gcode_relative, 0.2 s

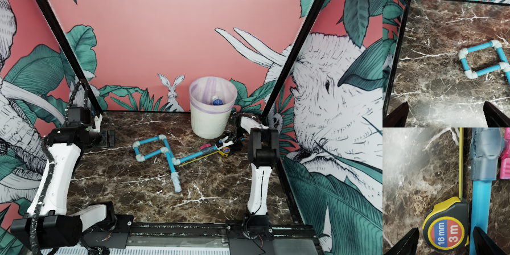R 402 -244 39, -8 27 -96, 90 44 5, 66. L 263 342 268, 56 8 -83, 14 -99 0, 92. Camera -175 -42 882, 65 1 -76, 4 -100 2

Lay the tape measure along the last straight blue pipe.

T1 G91 G1 X9.3 Y-4.5 Z29.7 A0.6 B-2.6 C-6.2 S66.1
T2 G91 G1 X0.0 Y0.0 Z0.0 A0.0 B0.0 C0.0 S93.0
